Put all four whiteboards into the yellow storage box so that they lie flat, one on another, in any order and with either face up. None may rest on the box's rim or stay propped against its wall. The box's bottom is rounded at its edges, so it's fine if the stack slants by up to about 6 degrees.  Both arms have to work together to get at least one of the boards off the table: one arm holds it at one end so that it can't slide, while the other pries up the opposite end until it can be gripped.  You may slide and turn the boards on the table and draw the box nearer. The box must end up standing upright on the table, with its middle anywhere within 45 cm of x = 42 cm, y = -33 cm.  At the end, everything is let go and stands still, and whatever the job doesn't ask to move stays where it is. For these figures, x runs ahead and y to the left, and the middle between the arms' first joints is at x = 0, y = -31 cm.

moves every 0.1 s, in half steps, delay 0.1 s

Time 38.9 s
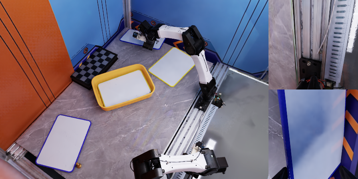C556 R521776541498579561533443575068 L551771330474591533579539453000

R512462523543508492486
R490468505535500495490
R478470500532496497485
R470474497532492497490
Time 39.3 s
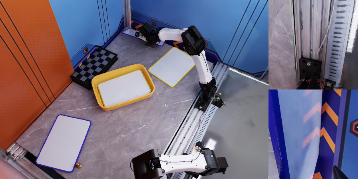C556 R526775546509566575532427561050 L551771330474591533579539453000

R466480499537488493483
R466482501543488490488
R472488498543488486478
R476492494544490484484
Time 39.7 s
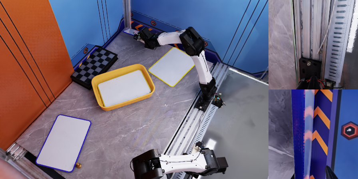C556 R525775547510553584525417549028 L551771330474591533579539453000

R479492492533492489491
R479496490521494494492
R479506488510496497492
R483520482502496496495
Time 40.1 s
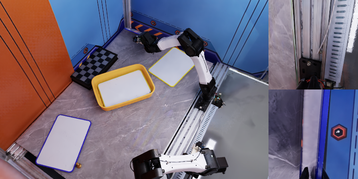C556 R524773548510540591519409538013 L551771330474591533579539453000

R487522483500496496495
R491522483
R493520485500498496505
R493518485500498496490
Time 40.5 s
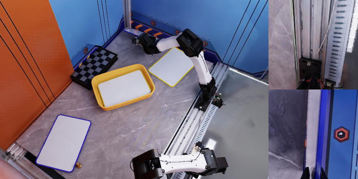C556 R522775546509541591518410539011 L551771330474591533579539453000

R493518487
R495514488501498494490
R503510494503498492491
R504508496503498490492
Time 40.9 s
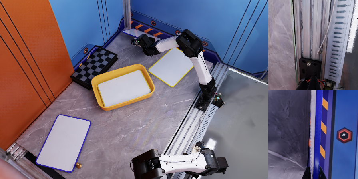C556 R521776545508541591520410539008 L551771330474591533579539453000

R506506497503498490492
R506502499501500490493
R506502501501500490493
R506500501501500490493
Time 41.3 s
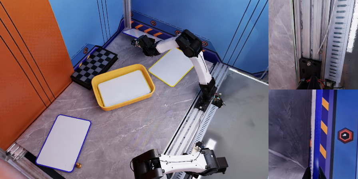C556 R520777544507541591520410539007 L551771330474591533579539453000

R506500501501500490493
R506500501501500492493
R508500501501500492493
R508500503501502494493
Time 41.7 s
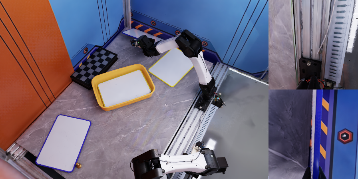C556 R520777544507541591519410539007 L551771330474591533579539453000

R508500503501502494493
R508500503501502494493
R505478494501502494493
R499458488501502494493
R492432477501502494493
R485408469
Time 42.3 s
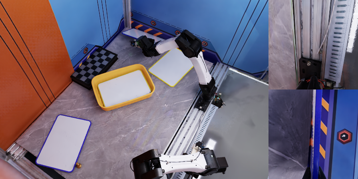C556 R519777543507540591516409538007 L551771330474591533579539453000

R481390462
R483390446499498508494 L500498502500498500500
R478394434500494518494 L502496504500496500500
R469404415502486526494 L501494508500494500500
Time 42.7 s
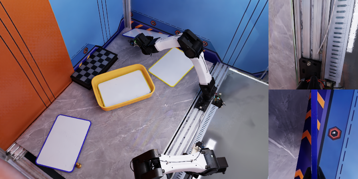C556 R520768539513540591504408540006 L551771330474591533579539453000

R462418402499480530494 L501490510498494500500
R467434399497478530494 L503488512500492500500
R469444399496480528494 L505484512500492500500
R467448399495482530494 L505484512500494500500
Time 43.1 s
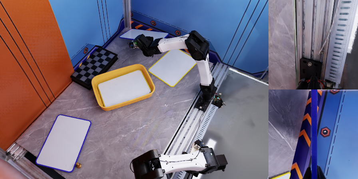C556 R517759527504539592500408539006 L551771331473591532581539457000

R467450397495482530494 L503482514500494500500
R469450395495484532494 L501482516498494502500
R473452395493486532494 L501480516500494502500
R477450398493488534494 L501480516500494502500
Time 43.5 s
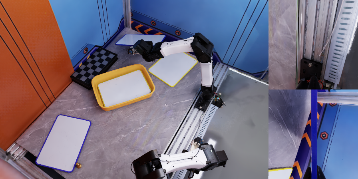C556 R513755513494540592493408539006 L552769333473591530583538460000

R479454398493490534494 L501482516
R483458396491490531494 L500480518500494502500
R483460396491492531494 L500480518
R485460394489492531494 L502480518500496502500
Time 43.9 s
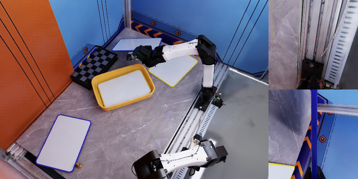C556 R509751498485540591490408539006 L552767335472591529585538463000

R485458396489492531494 L501482516500496502500
R485452398489492533494 L500482518500494504500
R485446398489494535494 L500480518500494504500
R483442398489494535494 L502480518500494502500
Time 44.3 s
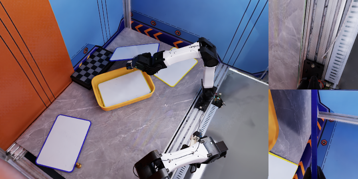C556 R507751483479541589485409538006 L552765337471592528586538466000

R485444398489494535494 L500480518
R487450398489494533494 L500480518502496502500
R491460401487492531494 L500482518502494502500
R491464401485492529494 L500482518502494502500
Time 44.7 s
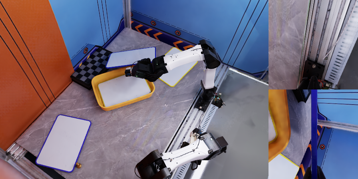C556 R503746469470540586484408537006 L552763340470592527587538468000

R489474401486490527494 L500482518500494502500
R488478405486490525494 L501482516500494502500
R488486413486492523494 L501484514
R490492427486494521494 L499486512500496502500
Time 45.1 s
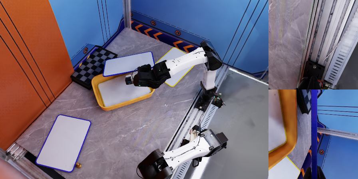C556 R501744454460540583483408536006 L552761342469592526588538472000

R491498441486494521494 L499488510
R494502451484492521494 L501488510500496502500
R494504457484492521494 L501490510
R497506462484492521494 L501490508
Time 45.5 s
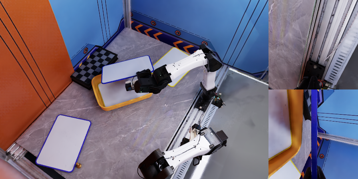C556 R500745447455539580480408534006 L552760343468592525589538473000

R497500462484492521494 L501490508502498502500
R495494461482492522494 L501490508
R495490461480492524494 L501490508502498502500
R497488462480492524494 L501490508
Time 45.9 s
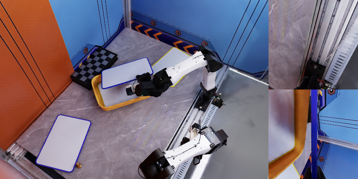C556 R499749445452539579477408532006 L552760343468591525589538474000

R499486466478494524494 L499490508
R499480470478496524494 L499492508
R498478474478498524494 L499492508
R500478474478498524494 L501494506
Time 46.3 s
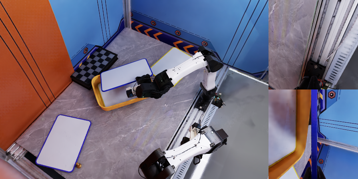C556 R499750443450538577476408530006 L552759344468591525589539474000

R502480474478498522494 L500496504
R504480476476500522494
R502482478478500522494
R501492486480502518494
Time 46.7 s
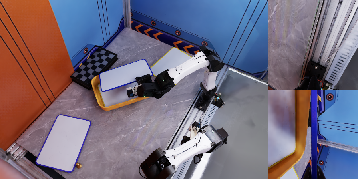C556 R499748441447538575479408532006 L552759344467591525588539475000

R499500492485504513494
R498506496489504507494
R498506498494502503494
R498504500
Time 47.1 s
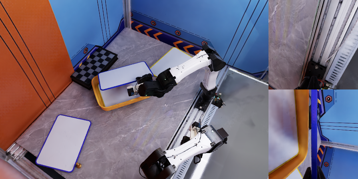C556 R499747440445540573485409539006 L552759344467591525588539475000

hold
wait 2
R498500500502496500494
R496498496500494502494
R495496492500486504494
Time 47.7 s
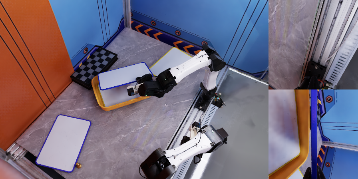C556 R499747440445541573486409540006 L552759344467591525588539475000

R495492490497482508494
R492516495497484508494
R488540499497490510494
R486544501497494508494
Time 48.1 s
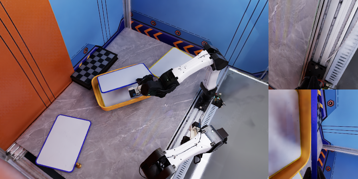C556 R499750439440541569484409539006 L552759344467591525588539475000

R483552509497496506494
R476556516497496506494
R476566524
R478572524
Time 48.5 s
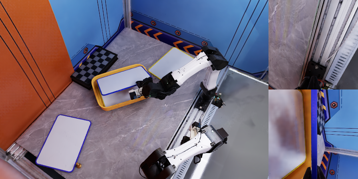C556 R499757440438540568485410540006 L552759344467591525588539475000

R479558514
R481544510
R483524507496498504514
R487512507492498501514
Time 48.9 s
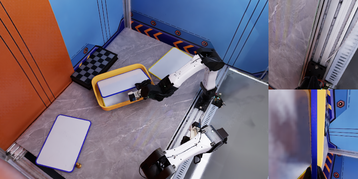C556 R497765443438540567484410540007 L552759344467591525588539475000

R490512505478500494524
R494518503463498487513
R494524499451498482519
R500534496446498479512
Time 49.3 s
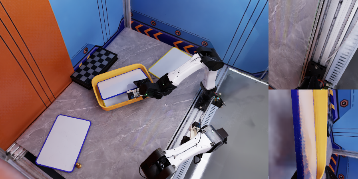C556 R495766444439547564484414548034 L552759344467591525588539475000

R507542485444496475507
R512548477442496475500
R517544467442496475500
R520540460440496475500
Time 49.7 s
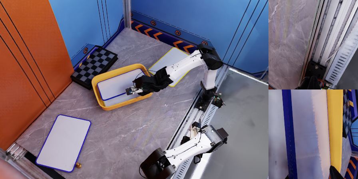C556 R495769444444566550478429567043 L552759344467591525588539475000

R520522456456494478500
R520504456469496483500
R520478456481496488500
R520458460489498491500
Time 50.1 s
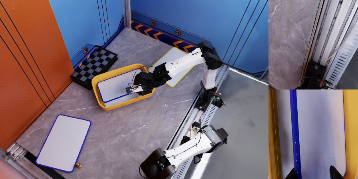C556 R497771440449578537473445579043 L552759344467591525588539475000

R520430458491496493500
R522410460492498495500
R528438500490506495500
R537482535489514493500
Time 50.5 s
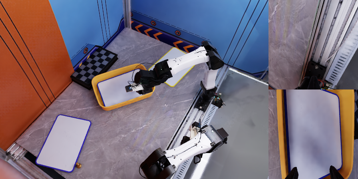C556 R496759435447578534474447581043 L552759344467591525588539475000

R546522568487522489508
R547540582483526488508
R545542580481526490505
R534530545483516492500
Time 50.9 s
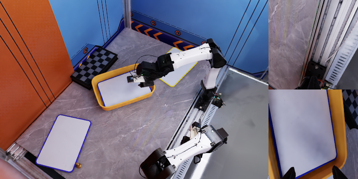C556 R501757446452579538485450585051 L552759344467591525588539475000

R531524541484516497507
R532524549484518499507
R539528564482522498500
R530522549484516499500
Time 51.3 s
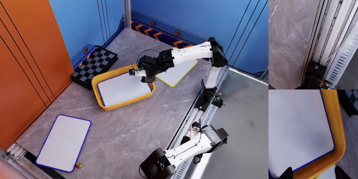C556 R505760456457581540496454589057 L552759344467591525588539475000

R528522545484516501506
R530524545484518503506
R539528558482522502500
R530522543486516503500
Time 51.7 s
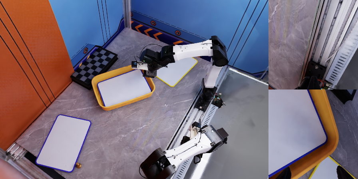C556 R510761467461582541508458590063 L552759344467591525588539475000

R529522541486516503506
R530522543486518505506
R537526558484522505500
R532522543486518503500
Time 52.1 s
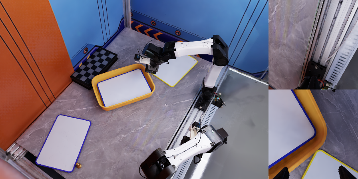C556 R515763477465583544521462590068 L552759344467591525588539475000

R529522541486516505505
R530524543485516507505
R537526556483522507500
R531522541486516505500
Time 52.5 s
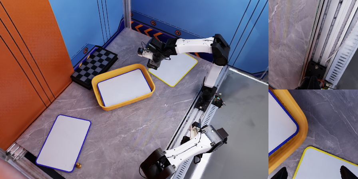C556 R521764488469584545534465588073 L552759344467591525588539475000

R527522537487514507506
R529526541485516507506
R537532556485522507500
R529528541488516505500
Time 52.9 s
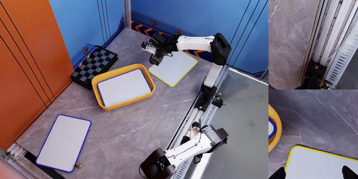C556 R526765498472584547546469583078 L552759344467591525588539475000

R525532538488514505506
R527540541486514505506
R537546556483520507500
R531546541484516503500
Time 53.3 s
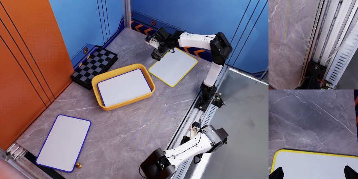C556 R532765507474583549557472577083 L552759344467591525588539475000

R527548537484514505500
R527546539483514507500
R533548553483518509500
R527544539485514507500
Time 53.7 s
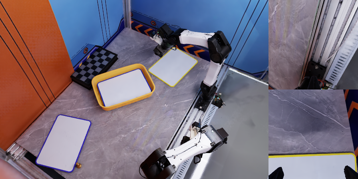C556 R538768517478584550567476570083 L552759344467591525588539475000

R523542538487512509500
R522538542489514511500
R533542555487518513500
R527540541487514509500
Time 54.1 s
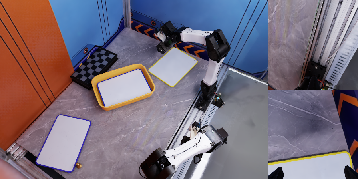C556 R545771525481584550575480562083 L552759344467591525588539475000

R525538540489512511500
R522534544491512515500
R528536551490514517500
R524536542491512513500
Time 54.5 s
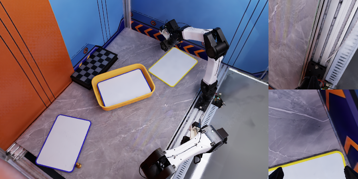C556 R552776533484585550583484554083 L552759344467591525588539475000

R513534533491508515500
R504534526493506515500
R500534522493504515500
R502536520493504515500
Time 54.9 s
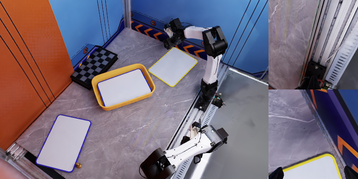C556 R558779539485585550588488547083 L552759344467591525588539475000

R505534516493502513500
R501536510491500511500
R500536504491500511500
R498538500489498509500
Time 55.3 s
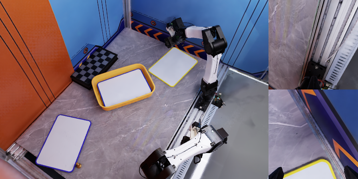C556 R560781543484584552590491543083 L552759344467591525588539475000

R500538500489498509500
R500542498489498509500
R498538496489498507500
R495536492489496507500
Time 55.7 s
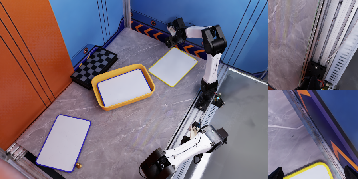C556 R561782545483584552591494541083 L552759344467591525588539475000

R493534487490496505500
R493534487490494505500
R493536485488494503500
R495536486488494503500
